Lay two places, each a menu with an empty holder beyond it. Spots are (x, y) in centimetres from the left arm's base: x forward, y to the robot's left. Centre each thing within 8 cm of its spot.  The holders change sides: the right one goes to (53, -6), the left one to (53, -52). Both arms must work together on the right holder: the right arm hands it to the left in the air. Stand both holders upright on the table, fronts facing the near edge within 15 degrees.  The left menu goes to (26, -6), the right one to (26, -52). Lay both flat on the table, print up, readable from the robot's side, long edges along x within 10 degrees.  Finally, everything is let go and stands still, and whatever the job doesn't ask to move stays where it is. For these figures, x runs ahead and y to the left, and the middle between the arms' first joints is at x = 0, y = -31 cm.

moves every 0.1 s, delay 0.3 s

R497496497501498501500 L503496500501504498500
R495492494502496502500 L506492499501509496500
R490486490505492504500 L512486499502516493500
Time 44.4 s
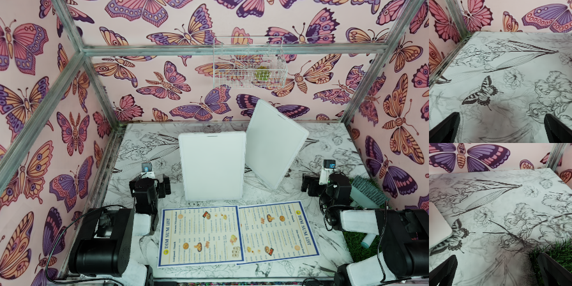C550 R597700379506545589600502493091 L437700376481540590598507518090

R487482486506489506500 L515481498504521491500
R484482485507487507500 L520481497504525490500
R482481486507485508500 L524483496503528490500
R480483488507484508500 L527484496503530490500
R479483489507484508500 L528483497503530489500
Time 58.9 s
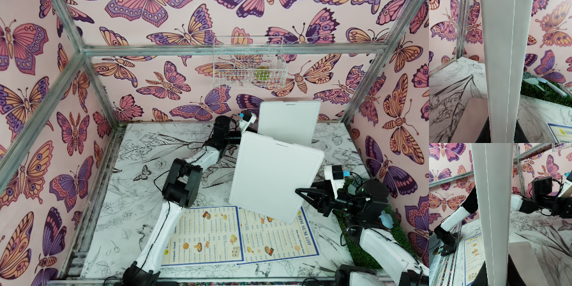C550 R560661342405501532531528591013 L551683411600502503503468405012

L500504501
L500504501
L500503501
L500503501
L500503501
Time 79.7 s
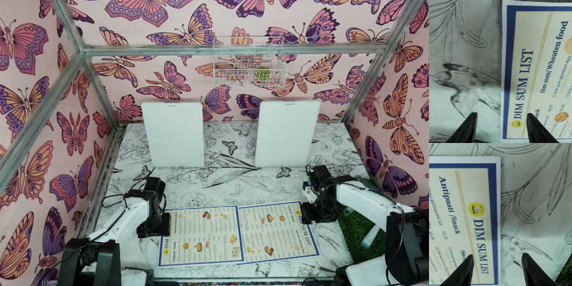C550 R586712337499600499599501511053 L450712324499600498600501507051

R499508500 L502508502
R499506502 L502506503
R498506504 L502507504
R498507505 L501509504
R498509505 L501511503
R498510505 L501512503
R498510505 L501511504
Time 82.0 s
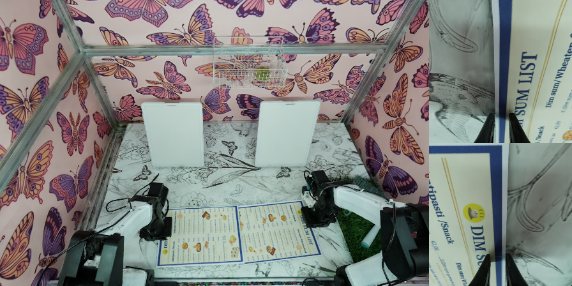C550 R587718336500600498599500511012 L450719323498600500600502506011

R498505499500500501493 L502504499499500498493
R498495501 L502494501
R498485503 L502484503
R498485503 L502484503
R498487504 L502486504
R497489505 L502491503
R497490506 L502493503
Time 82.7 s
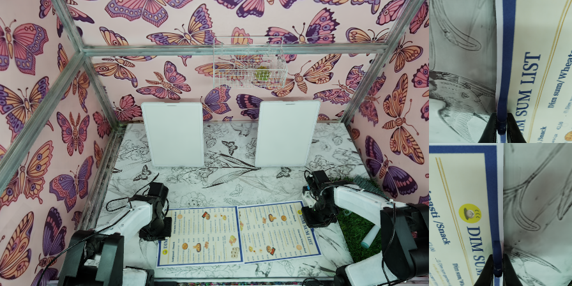C550 R587718336501600498599499511008 L450718323498600498600502506008

R497490507 L502493505
R497490508503499501493 L503493505
R497492507503499501493 L502494506
R498494504 L501496504
R498497501 L500498502
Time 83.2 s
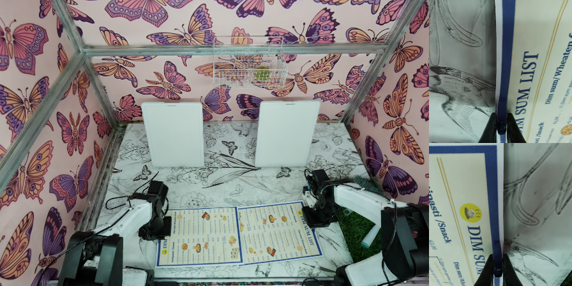C550 R587716336501600496599499511008 L450716323498600497600502506008

R499499501
hold
hold
R499501508500498500493 L499500509500502501493
R500501515501496501493 L499500518500504501493
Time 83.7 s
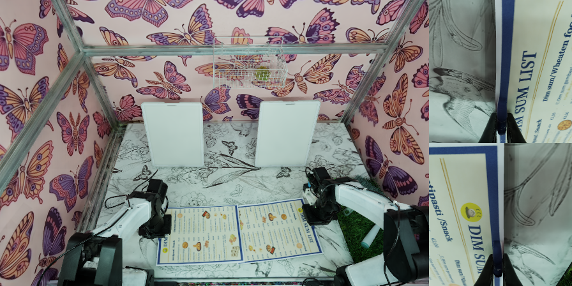C550 R587715337500600498599500511008 L450715324499600498600501506008

R500502527501491501493 L497501530500508501493
R501504533500487500493 L496503537500512500493
R501505538500482500493 L495504542500517500493
R500505539500479500493 L495504544501521500493
R500505536500476500493 L496504544501525500493
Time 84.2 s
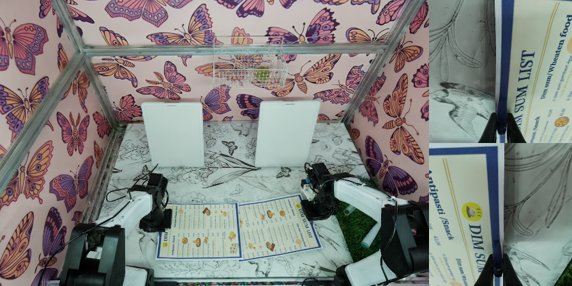C550 R586714342500600500599500516008 L450714330499600498600501502008

R499505533499475500493 L497505542500527500493
R498506529498474499493 L499505539500529500493
R497506526498474499493 L501506536499530500493
R496507522497474499493 L502506531498530501493
R496507520497474499493 L503507529498530501493
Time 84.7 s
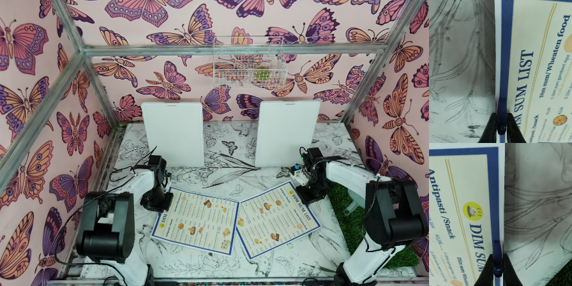C550 R584713360499600502590500543008 L448714350499600500596501473008

R494508518496474499493 L505507525497529501493
R492508517496473499493 L507508523497530501493
R490509514496473499493 L509508520497530501493
R489509512496472498493 L509509519496530501493
R488510510496473498493 L512509516496530501493
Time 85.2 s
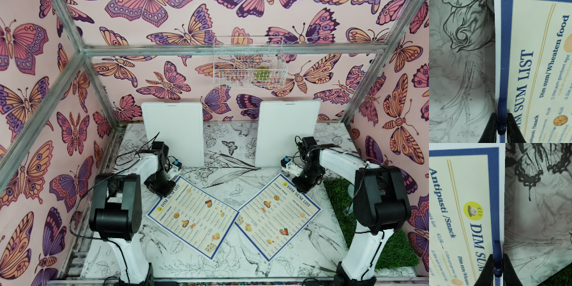C550 R582713371499600503573499568008 L448714364499600502582502442008

R488510509496473498493 L513509515496530501493
R488510507496473498493 L514509511496530501493
R489510506496473498493 L514509510496530501493
R489510504496473498493 L514510507496530501493
R489511502496473498493 L513511506496530501493
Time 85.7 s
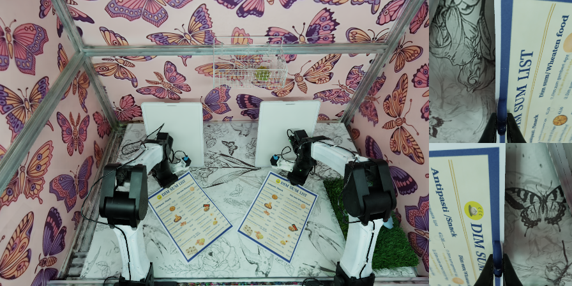C550 R577713378499600503550498586008 L451713373499600503560503420008

R490513500496473498493 L513513503496530501493
R490514499496473498493 L512514502496530501493
R492515498496475498493 L511515499496528501493
R493516497496478498493 L510515498496526501493
R495515496496482498493 L508515497496520500493
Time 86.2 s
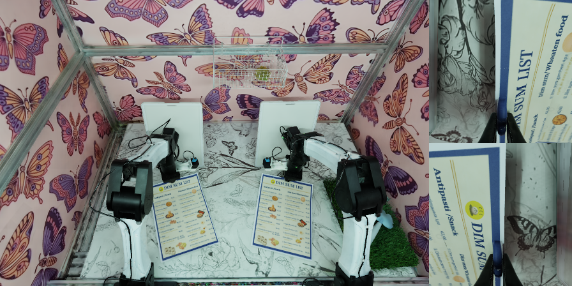C550 R571713382498600503517497598008 L455714379499600503525503403008

R497514496496486498493 L507514498497516500493
R499513496496491498518 L506513498497511500518
R500512496496494498518 L506512498497507500518
R501512495496497498514 L505512498497504500513
R501512495496498498500 L505512497497503500500
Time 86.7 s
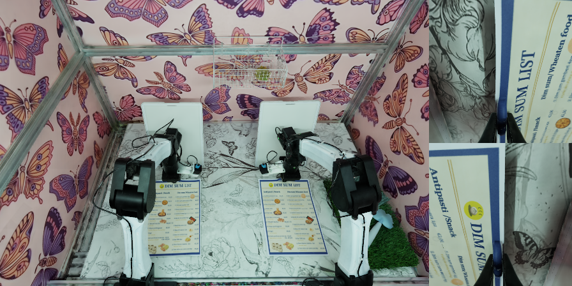C550 R569714382499600502498498600010 L456715379499600502503502400010

R501512495496499498500 L505512497497502500500
R501510495497499498500 L505511497497501500500
R501496497498499499515 L505500497497501500516
R501482498499500499515 L503486498499500500516
R501468495500500500508 L502469495500500500508
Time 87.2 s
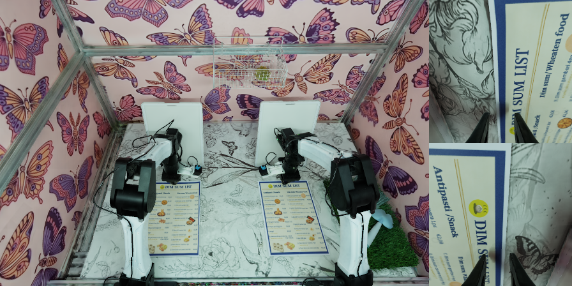C550 R569717381500600499495501600025 L457716379499600501499501400024

R501458491 L500459490
R501453482 L500452481
R501446477 L500446476
R500455483 L500457480
R501470489 L500473486
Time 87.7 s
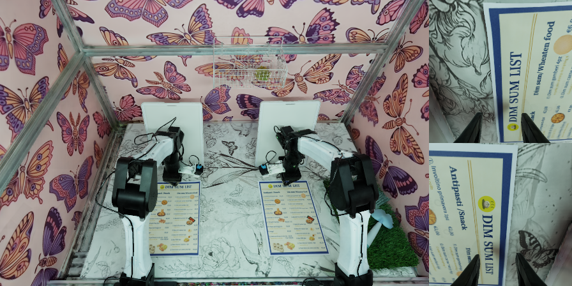C550 R569712380501600497494503600039 L458712378498600498498498400040

R502485494 L499487491
R502492497 L499492494
R501492498 L499492496
R501492499 L499492496
R501492500 L499493497
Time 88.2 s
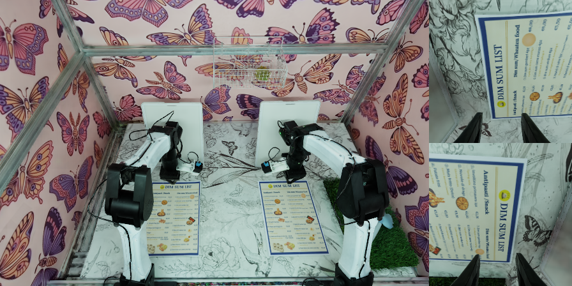C550 R569701375501600497492503600039 L458701374498600499497499400040

R500494500 L500493498
R500497500 L500495499
L500498499
hold
L500502499
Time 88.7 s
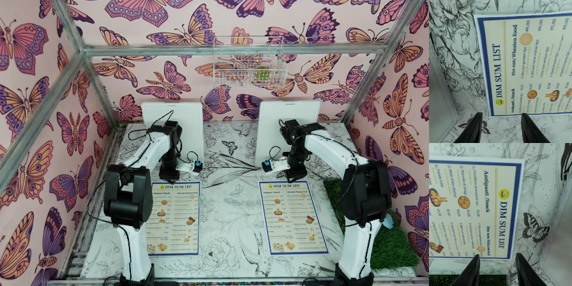C550 R569699375500600499494501600039 L458699373499600500498500400040

hold
L500502499
hold
L500502499
hold
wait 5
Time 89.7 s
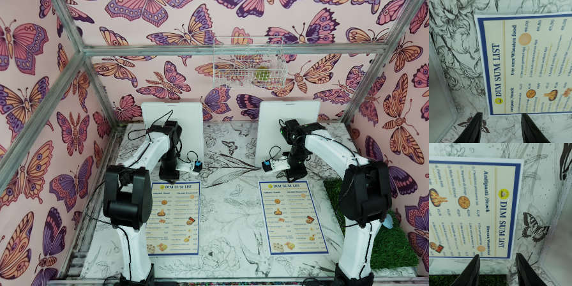C550 R569699375500600499494501600039 L458699373499600500498499400040

hold
hold
hold
hold
hold
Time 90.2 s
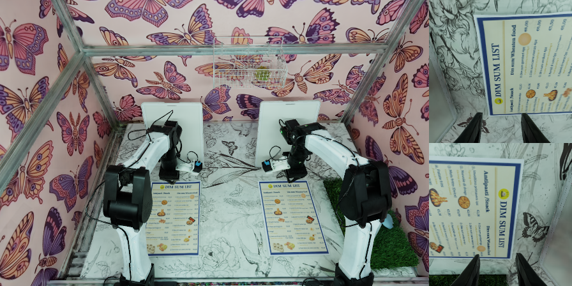C550 R569699375500600499494501600039 L458699373499600499498499400040

hold
hold
hold
hold
hold
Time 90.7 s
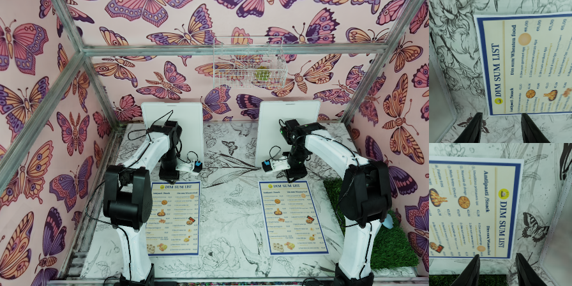C550 R569699375500600499494501600039 L458699373499600499498499400040

done
